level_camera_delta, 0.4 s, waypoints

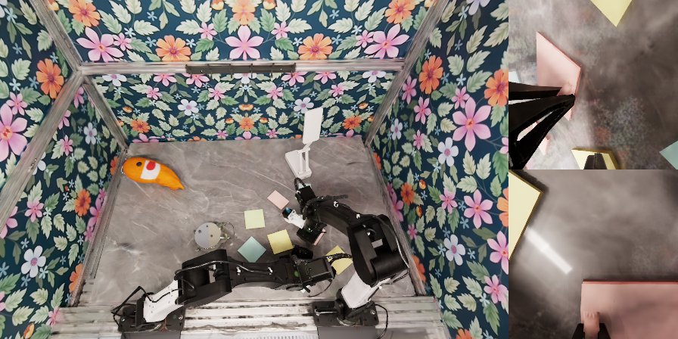R 197 970 369, 1 100 -1, 61 0 79, 8. L 163 947 304, 23 71 66, -23 70 -68, 0. Camera 988, 0 82 57, 100 0 0

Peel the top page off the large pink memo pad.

R501479501500500500492
